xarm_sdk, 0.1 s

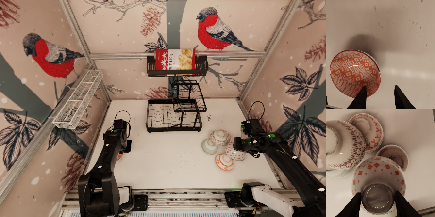R 224 -305 144, 34 -8 -94, -26 -97 -1, 46. L 254 354 100, 20 19 -96, 2 -98 -19, 38. Camera -107 112 855, 66 -1 -75, -3 -100 -2
right.set_servo_cartesian([223.8, -305.3, 143.8, -179.5, -20.2, -15.2])
right.set_gripper_position(424)
left.set_servo_cartesian([254.3, 354.0, 100.0, -168.6, -11.8, -0.9])
left.set_gripper_position(349)

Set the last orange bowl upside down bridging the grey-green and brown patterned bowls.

right.set_servo_cartesian([221.3, -305.5, 142.5, -179.8, -19.5, -15.1])
right.set_gripper_position(0)
left.set_servo_cartesian([243.6, 363.8, 92.1, -166.1, -8.9, -0.9])
left.set_gripper_position(351)
